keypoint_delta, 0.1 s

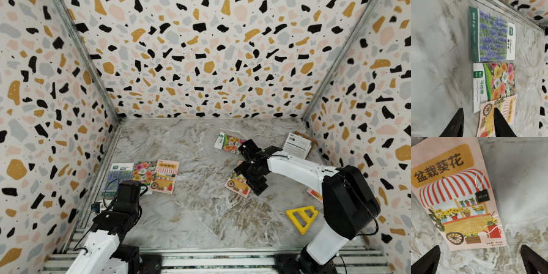R 193 738 354, -8 99 10, 63 13 -77, 94. L -288 703 268, -34 74 58, -2 -62 79, 34. Camera 795, 1 77 64, 100 -1 0

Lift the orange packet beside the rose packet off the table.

R506501512486499493511500503 L500500500500497504500503497
